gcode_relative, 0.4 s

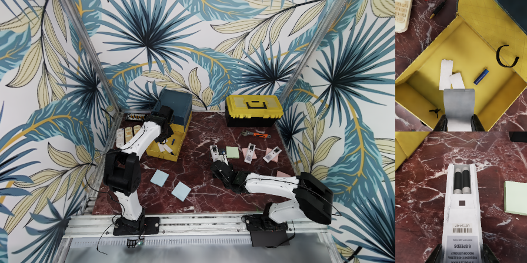R 271 -88 100, 78 9 -62, 11 -99 -1, 40. L 414 210 149, 38 10 -92, 48 -87 11, 24. Camera -113 76 901, 60 -6 -80, -3 -100 5

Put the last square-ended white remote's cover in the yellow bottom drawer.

T1 G91 G1 X-4.4 Y-104.0 Z11.9 A4.0 B-2.0 C-25.7 S0.0
T2 G91 G1 X-3.5 Y11.9 Z-69.4 A3.5 B3.0 C-1.8 S16.8
